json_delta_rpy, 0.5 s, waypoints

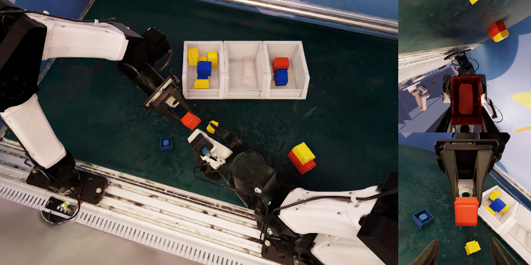R 174 -14 122, 62 74 -26, 76 -49 42, 58. L 210 48 135, -37 -86 -36, 76 -50 42, 31. Camera -87 -78 699, 42 13 -90, 28 -96 -1

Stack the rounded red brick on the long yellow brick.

{"right": {"position": {"x": -2.2, "y": -0.9, "z": -1.0}, "rotation": {"roll": 0.0, "pitch": 0.4, "yaw": 0.0}}, "left": {"position": {"x": 0.5, "y": -0.2, "z": 0.3}, "rotation": {"roll": 0.4, "pitch": 0.5, "yaw": 0.0}, "grip": 0.00}}
